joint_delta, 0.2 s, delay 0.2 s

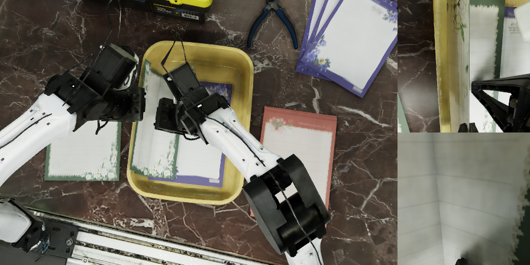R joints 44 124 85 -30 -20 42, 300 77 19, -1 49 -87, 9 -87 -49, 0. L joints -25 90 62 -41 12 -35, 300 126 98, 20 -33 -92, 10 -93 35, 0. Camera 74 -53 1078, 20 4 -98, 21 -98 0

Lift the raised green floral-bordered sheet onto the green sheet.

R505484524414514501500 L519482511474522513499
